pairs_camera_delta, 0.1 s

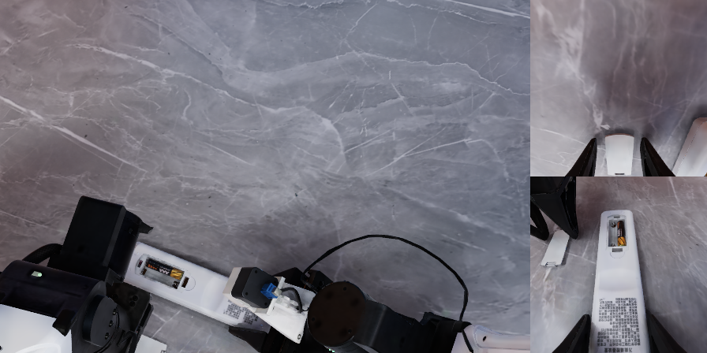R -14 148 743, -76 -7 65, 37 -87 33, 48. L -159 178 733, 2 33 94, 37 -88 30, 41. Camera 768, 0 -32 -95

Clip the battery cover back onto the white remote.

R: rotation rx=+0.0 ry=+0.0 rz=-0.1 grip=-44 | L: position x=+0 y=+0 z=+0 rotation rx=+0.0 ry=+0.0 rz=+0.1 grip=-23
